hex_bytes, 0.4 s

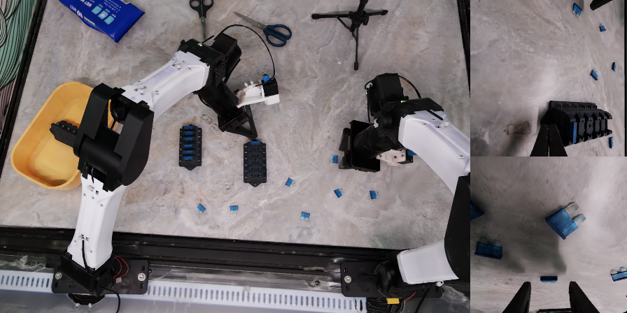R 221 820 260, -27 96 2, -11 -2 -99, 36. L 15 813 319, 57 73 -39, 10 -53 -84, 0. Camera 845, -3 95 31, 100 3 0

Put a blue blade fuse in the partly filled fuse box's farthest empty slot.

8028018518008008009A280782983E7A88167FFFF1
